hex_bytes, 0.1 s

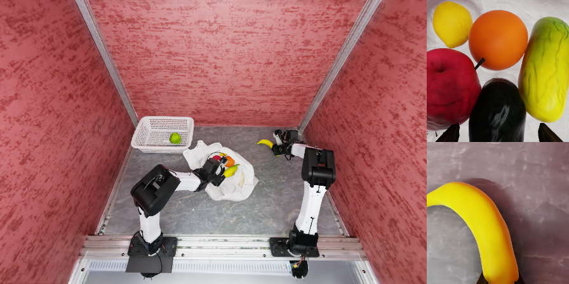R 402 866 668, -16 78 60, 97 1 24, 16. L 36 840 480, 39 69 61, 73 17 -66, 68. Camera 883, 1 77 64, 100 -1 0

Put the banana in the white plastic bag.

8407AF7607D7820839FFF7FD7F87327CA7F17FE3E7
